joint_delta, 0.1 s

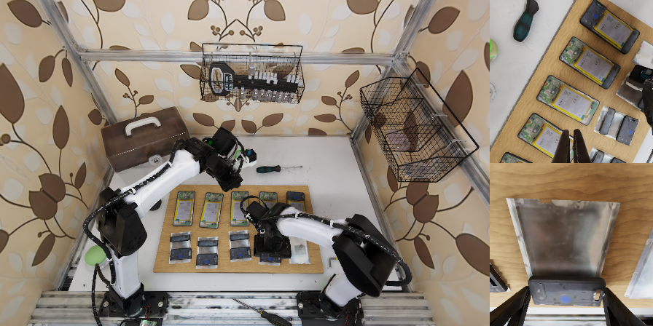R joints 47 91 51 -55 -4 50, 147 -127 36, -11 -1 -99, -5 -100 1, 72. L joints -38 111 105 -62 14 19, 335 -10 188, 14 -42 -90, -87 -48 8, 2. Camera -123 -33 894, 61 0 -79, 0 -100 1

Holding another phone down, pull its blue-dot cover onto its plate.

R503497496510506507459 L500500499500500500499
